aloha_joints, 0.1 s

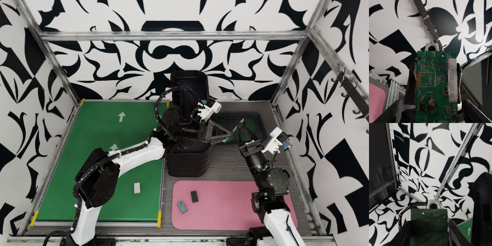R joints 6 44 22 44 -14 74, 292 -230 370, 86 34 37, 46 -25 -85, 47. L joints -44 121 94 48 60 -79, 279 -192 345, -29 -94 15, -42 27 87, 72. Camera -104 -43 911, 61 -1 -79, -1 -100 1
[-0.770, 2.114, 1.637, 0.843, 1.044, -1.377, 0.79, 0.104, 0.765, 0.389, 0.767, -0.252, 1.285, 0.52]

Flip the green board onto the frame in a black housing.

[-0.767, 2.104, 1.636, 0.837, 1.048, -1.377, 0.79, 0.104, 0.765, 0.389, 0.767, -0.252, 1.285, 0.43]
